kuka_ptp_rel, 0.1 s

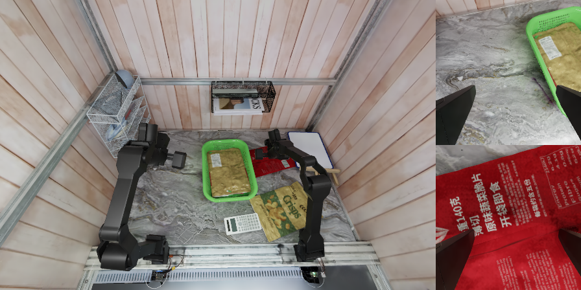R joints 8 124 90 -32 4 8, 497 -246 31, 41 -1 -91, -1 -100 0, 86. L joints -5 75 91 -70 6 7, 306 260 306, 57 -15 -80, -24 -97 1, 85. Camera -119 68 896, 64 -1 -77, -1 -100 0

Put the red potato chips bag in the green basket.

R: PTP_REL {A1 0.00, A2 0.13, A3 -0.23, A4 0.35, A5 0.00, A6 0.00}
L: GRIP(85.9)
